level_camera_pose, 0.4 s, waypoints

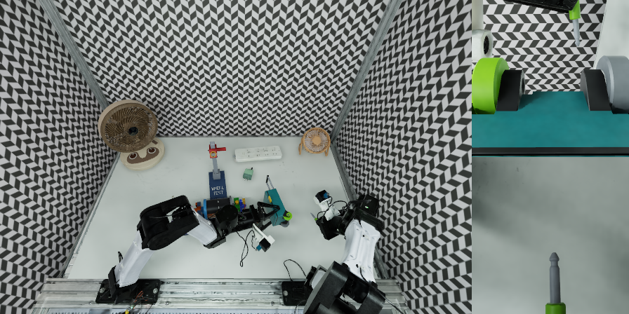R 298 765 324, -26 84 48, 91 4 42, 10. L 135 751 350, 96 1 26, -1 100 0, 81. Camera 871, -1 77 64, 100 1 0
R574691331474584548591504542010 L534688337596501526499600500081

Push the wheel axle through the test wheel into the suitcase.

R577675335491591540599513493000 L534688337596501526499600500068
